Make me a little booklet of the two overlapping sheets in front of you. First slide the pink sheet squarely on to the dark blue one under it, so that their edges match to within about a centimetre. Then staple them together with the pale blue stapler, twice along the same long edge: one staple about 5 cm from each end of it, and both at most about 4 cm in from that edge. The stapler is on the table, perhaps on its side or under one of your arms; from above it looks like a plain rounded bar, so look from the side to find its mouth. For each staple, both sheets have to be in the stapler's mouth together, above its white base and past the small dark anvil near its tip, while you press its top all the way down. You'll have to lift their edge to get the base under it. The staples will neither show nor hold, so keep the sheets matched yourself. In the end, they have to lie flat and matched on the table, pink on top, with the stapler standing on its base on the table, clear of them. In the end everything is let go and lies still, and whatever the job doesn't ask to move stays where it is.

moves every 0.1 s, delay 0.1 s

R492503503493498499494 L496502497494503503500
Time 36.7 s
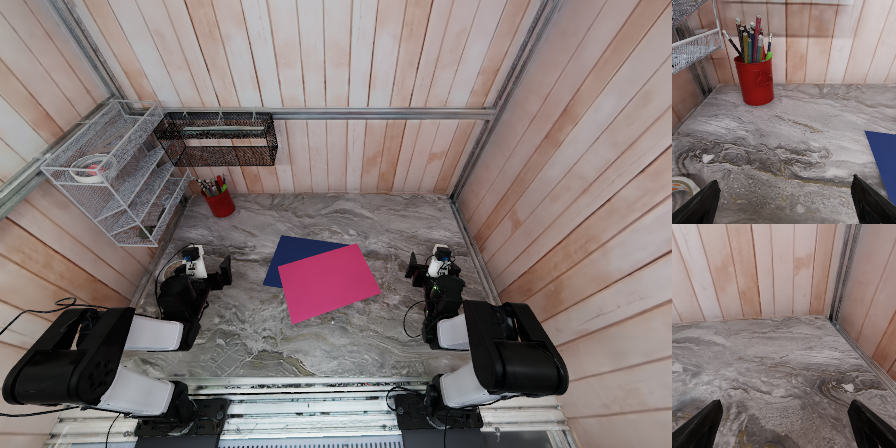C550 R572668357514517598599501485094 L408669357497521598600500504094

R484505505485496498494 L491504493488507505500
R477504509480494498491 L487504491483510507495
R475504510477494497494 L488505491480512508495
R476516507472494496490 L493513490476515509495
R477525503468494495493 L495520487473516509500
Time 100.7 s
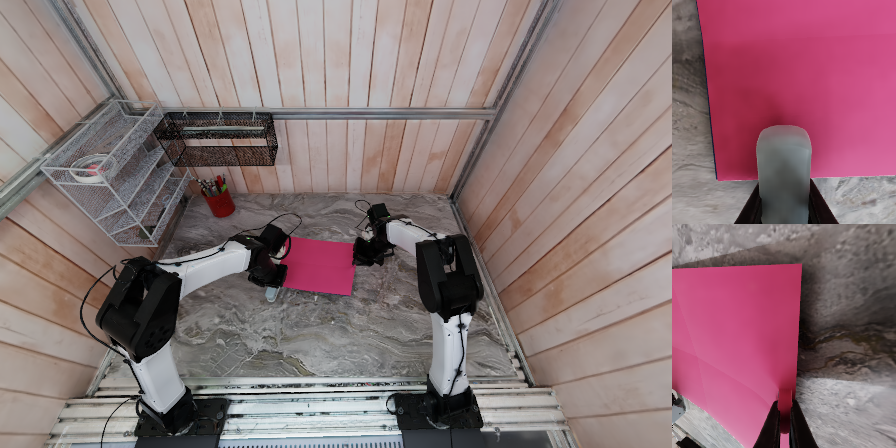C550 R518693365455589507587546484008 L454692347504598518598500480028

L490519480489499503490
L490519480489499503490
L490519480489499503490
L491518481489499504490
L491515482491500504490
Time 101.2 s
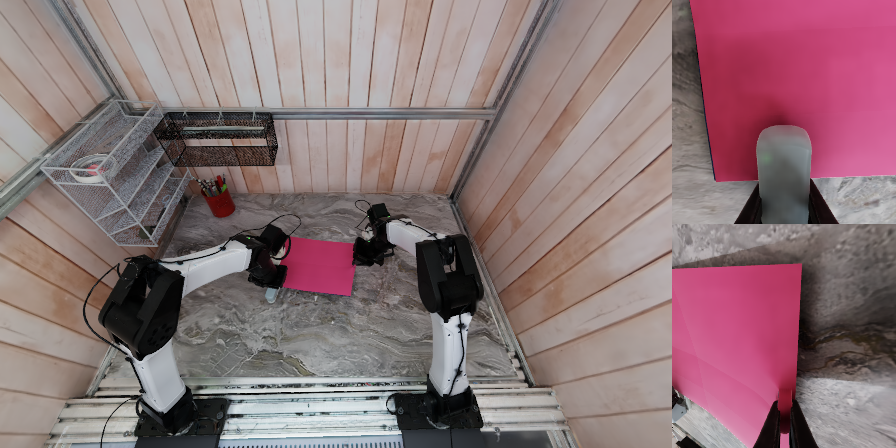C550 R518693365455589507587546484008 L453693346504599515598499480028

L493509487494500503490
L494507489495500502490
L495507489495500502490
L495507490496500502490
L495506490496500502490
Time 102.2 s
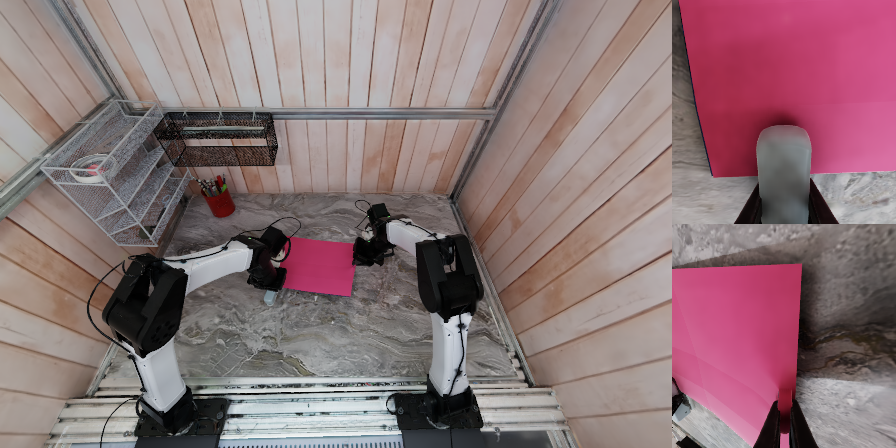C550 R518693365455589507587546484008 L453695345503599512598500480028

L496506491497500502490
L496506491497500502490
L496506491497500502490
L495506491497500502490
L495506491497500502490
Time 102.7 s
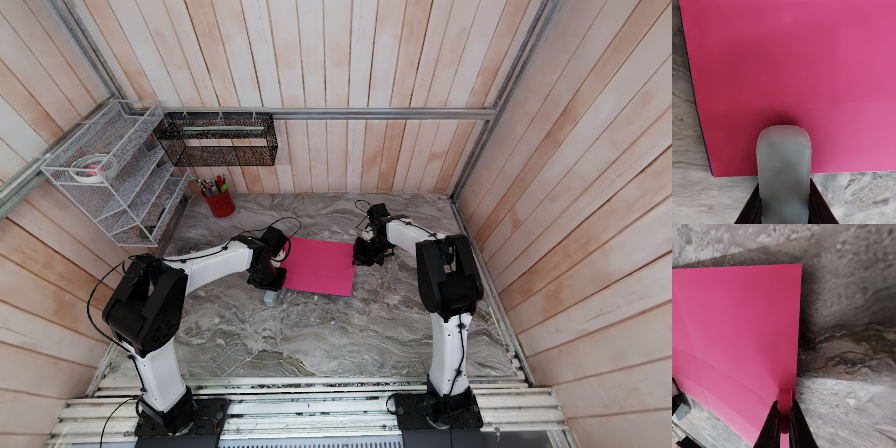C550 R518693365455589507587546484008 L452695345503599512598500480028

L496506491497500502490
L496506492497500502490
L496506492497500502490
L496506492497500502490
L496506492497500502490
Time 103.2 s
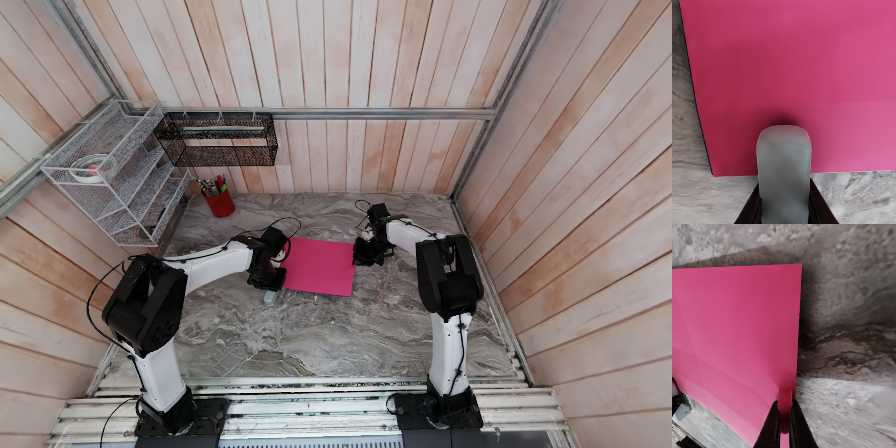C550 R518693365455589507587546484008 L452695345503599512598500480028

L496506492497500502490
L496506492497500502490
L496506492497500502490
L496506492497500502490
L496506492497500502490
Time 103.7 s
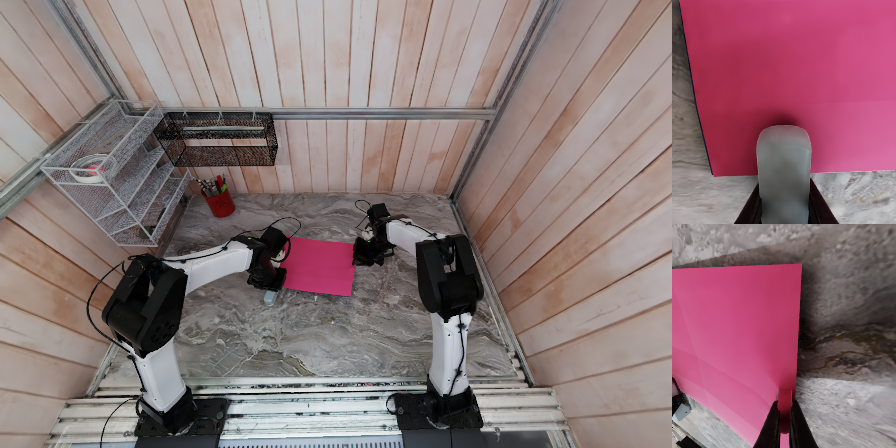C550 R518693365455589507587546484008 L452695345503599512598500480028

L496506492497500502490
L496506492497500502490
L496506492497500502490
L496506492497500502490
L496499492498500502490
L496491492500500501490
L496488492504500501490
L496485493508500500490
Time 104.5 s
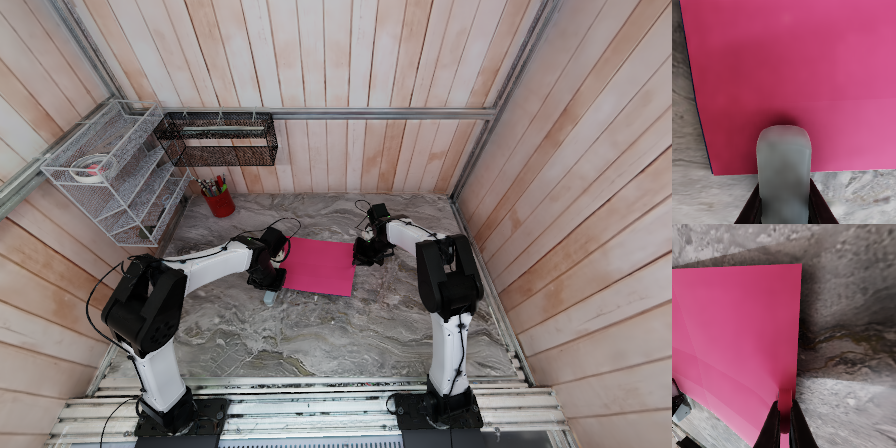C550 R518693365455589507587546484008 L452695344503599511598500480028

L499481498513500498490
L503478507518500497490
L507476515522499496490
L511475520524499495490
R500501500 L511477512522499494490
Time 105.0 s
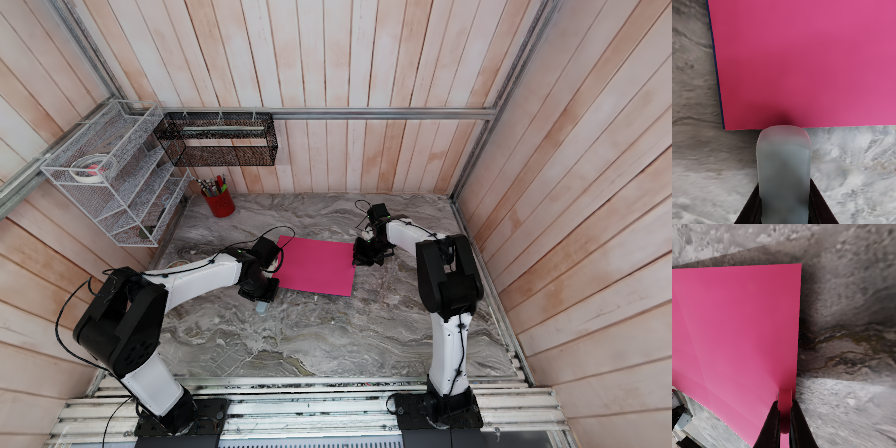C550 R518693365455589507587546484008 L448694337502599516598502480028

R500502500 L509480502519499495490
R500504500 L508482494515499495490
R500506500 L509483493513499495490
R500507500 L509484496512499495490
R500507501 L509485499511498496490
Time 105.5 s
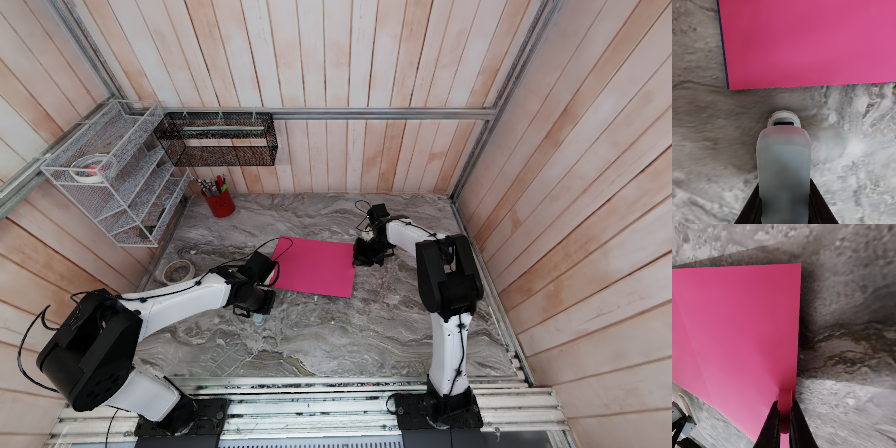C550 R518693364455589506588545483008 L447693329503597524598502479028

R500507502 L509486501510498496490
R499506503 L509487502510498496490
R499505503 L509488503509499496490
R499505502 L509489504509499496490
R499503502 L509491507508499496490
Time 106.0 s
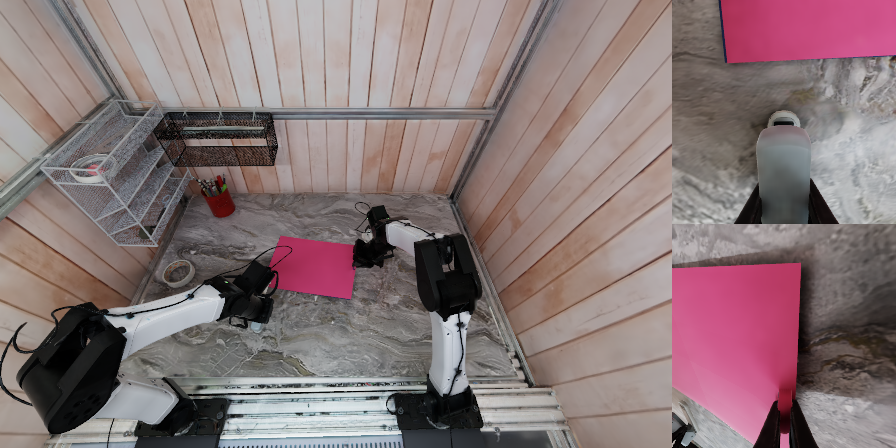C550 R518695364455589506588545483008 L447693324503596527598503480028

R499503502 L509493508507499496490
R499502503 L509496508507500496490
R500502503 L509499508506500496490
R500502502 L509499508506500496490
L509499507505500497490
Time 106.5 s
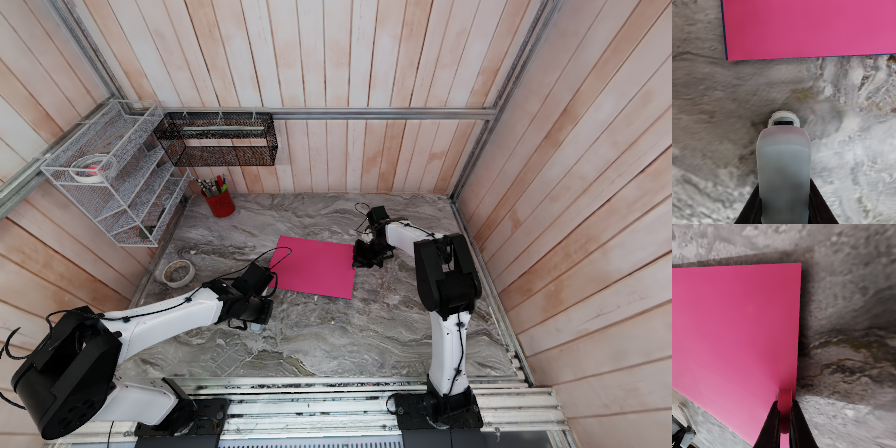C550 R518695365455589506588545483008 L447693324504596529598502480028

L508499507505500497490
L508499507505500497490
L508499507505500497490
L508499507505500497490
L508499507505500497490
L508499507505500497490
L508499507505500497490
L508499507505500497490
L508499507505500497490
L508499507505500497490
L508499507505500497490
R500500500500500500515 L508499507505500497529
R500500500500500500515 L508499507505500497529
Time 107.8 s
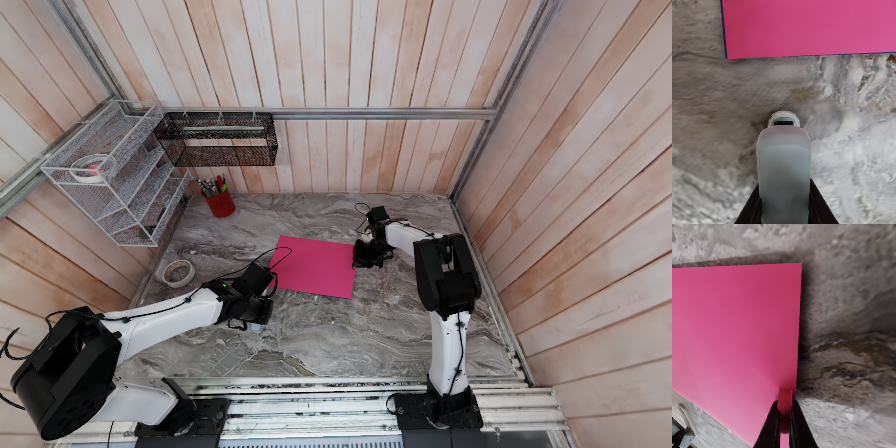C550 R518696365455589507587546484009 L447693324504596529598502480029

R500500500500500500512 L508499507505500497525
L514489516509499495500
L516485520510499494500
L513485518509499495500
R500500500500500500505 L509486516508499496500
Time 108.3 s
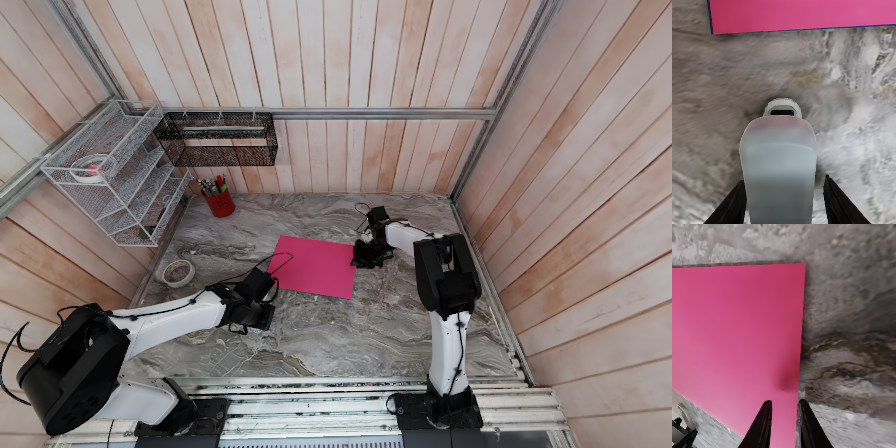C550 R518696365455589507587546484021 L446696322503596527598503480055

R500500500500500500505 L507488513506500497500
L504492508504500498500
L501497504
hold
hold
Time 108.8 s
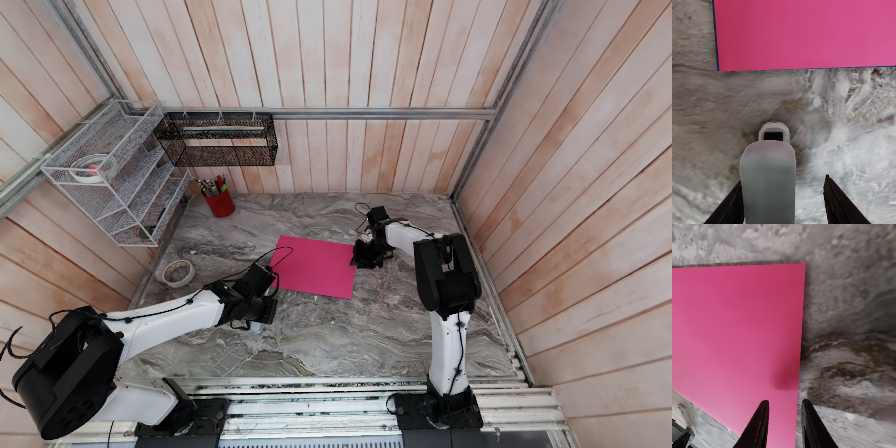C550 R518696365455589507587546484026 L449693326506594533598500481055

R500495500 L498492496
R500491500 L498483493
R501483500 L497470488
R502476500 L496463484
R511461500501500500513 L493456477497500502500
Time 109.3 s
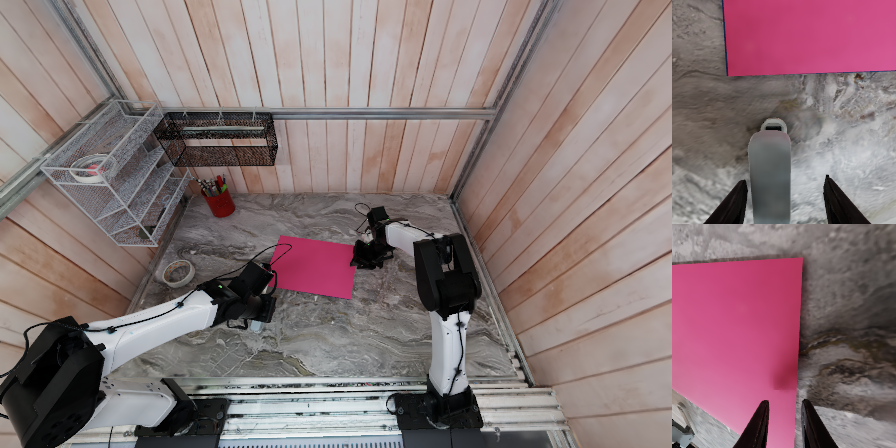C550 R518696364455589505588545483026 L449686325508593535598499480055

R520446500502500501513 L490452472496499503500
R523443501504500501519 L489469476494499504500
R519447501505499501512 L488489481494499505500
R511457498504498501506 L489507485492499506500
R506467496502498501500 L491511488493499505500
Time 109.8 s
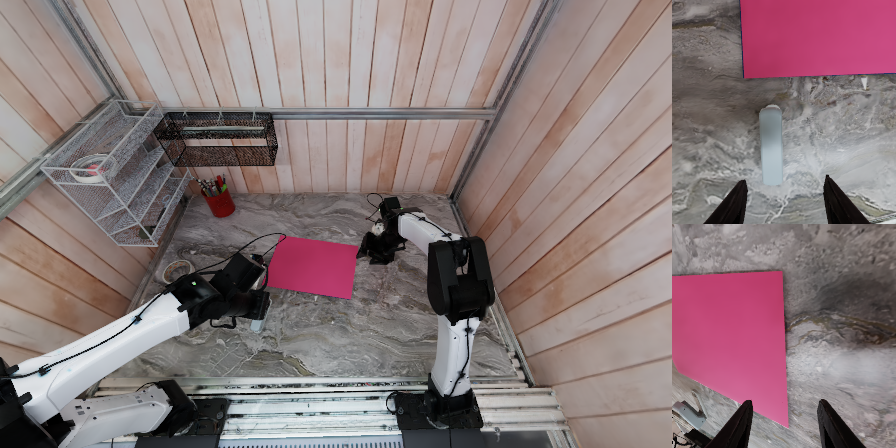C550 R525685364456590506587544480049 L449669321510592537598498480055

R504471496502498501500 L494509492495499504500
R504470499503498502500 L496508494496499503500
R505468501505498502500 L497507495497500502500
R505467503506499502500 L498505497
R505467502506499502500 L499503498
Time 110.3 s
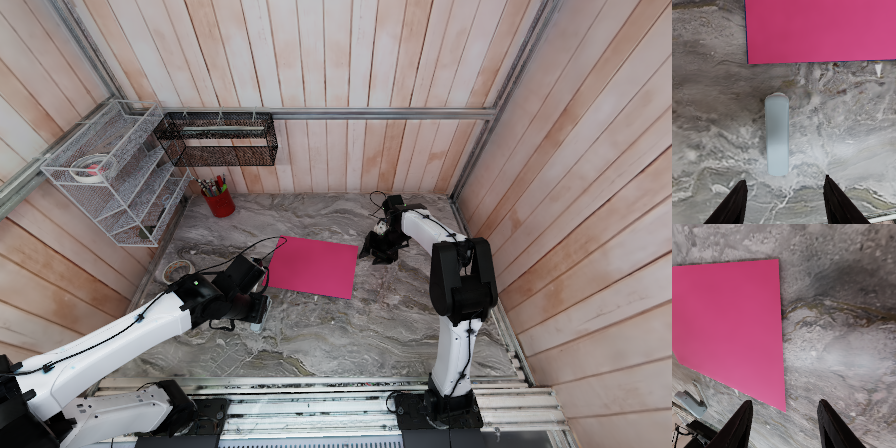C550 R527683362456590503588544480049 L447671319506594534598500481055

R502469502505499502500 L499503498
R501472503505499502500 L499503498
R500475503505499501500 L499503498
R499476503505499501500 L500502499
R499476503505499501500
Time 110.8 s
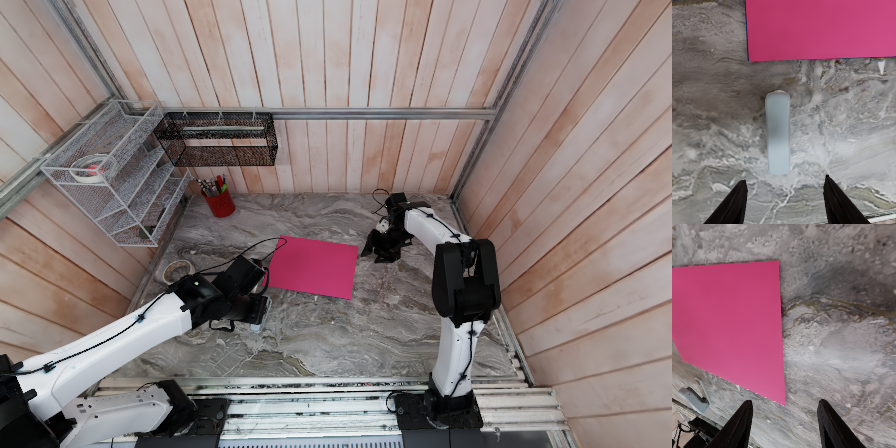C550 R528681362456590503588544480049 L447672318506594533598501481055

R499476504506499501500
R499479503505499501500
R499486502504499501500
R500496500
R500502499
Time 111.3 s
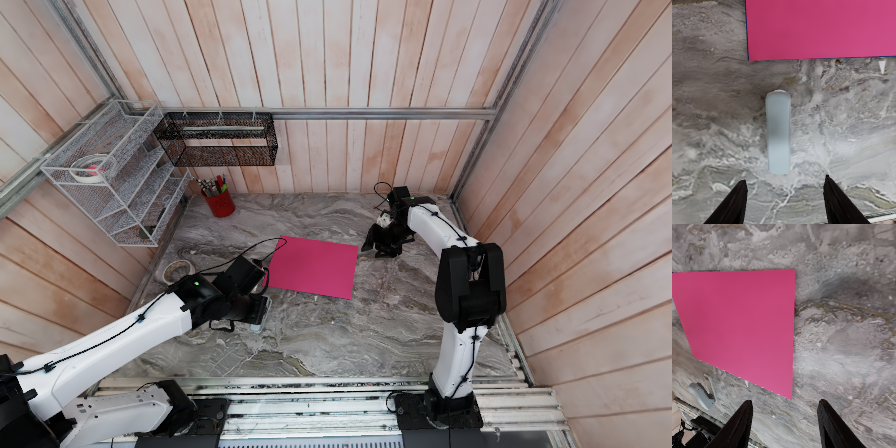C550 R528674363455589507587546484049 L447672318506594533598501481055

R500504499
R500504499
R500504499
R500504499
R500504499
R500503499
R500504499
R500503499
R500503499
R500502500
hold
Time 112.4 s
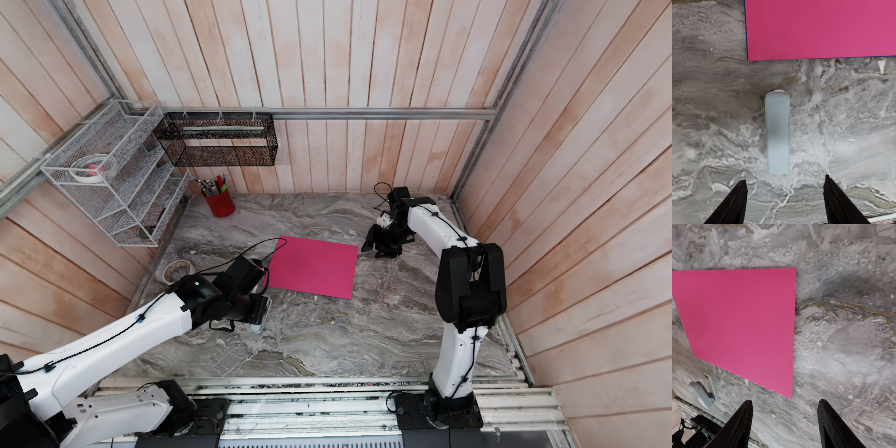C550 R528674363455589507587546484049 L447672318506594533598500481055

hold
hold
hold
hold
hold
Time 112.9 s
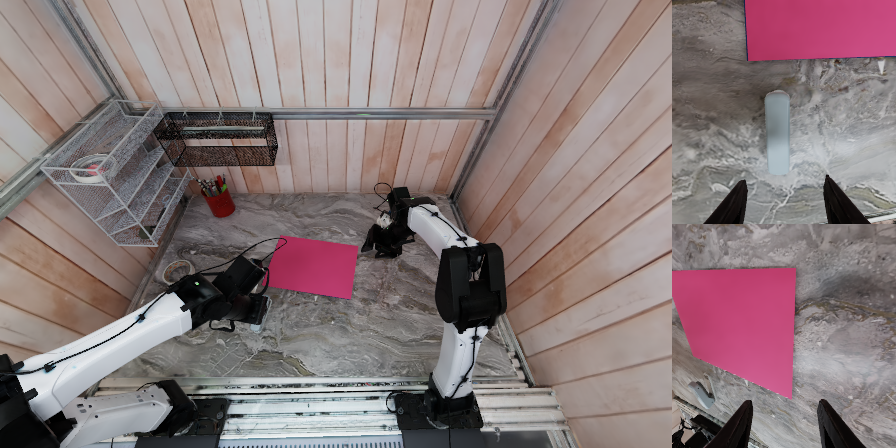C550 R528674363455589507587546484049 L447672318506594533598500481055

hold
hold
hold
hold
hold
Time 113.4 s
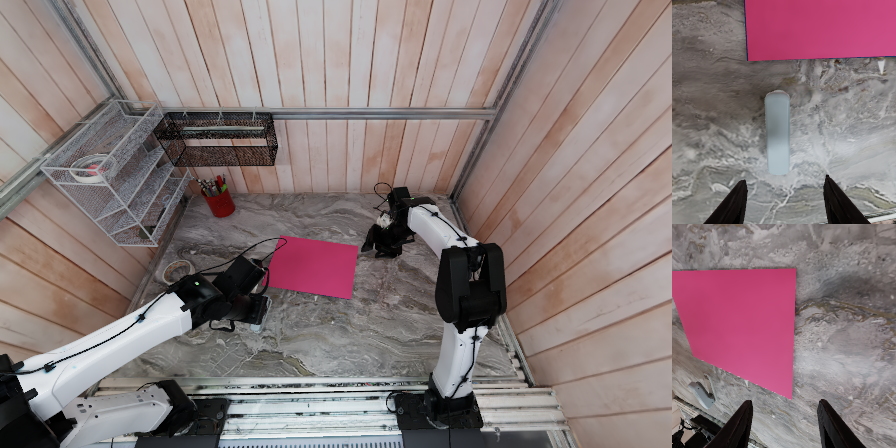C550 R528674363455589507587546484049 L447672318506594533598500481055

hold
hold
hold
hold
hold
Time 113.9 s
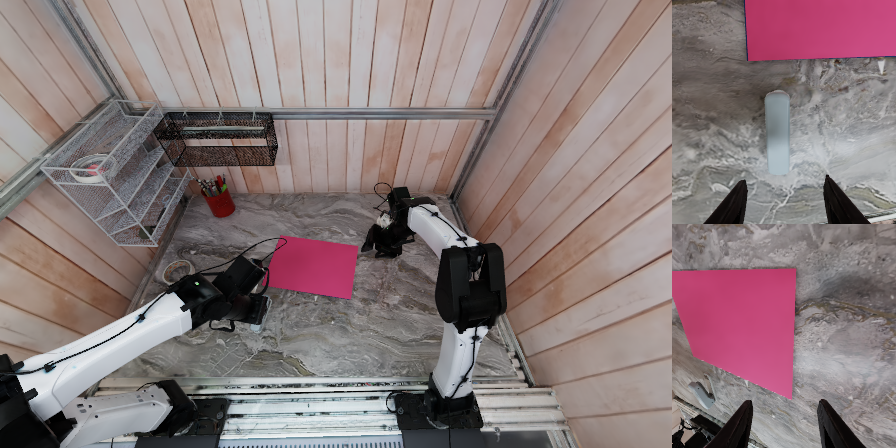C550 R528674363455589507587546484049 L447672318506594533598500481055

done
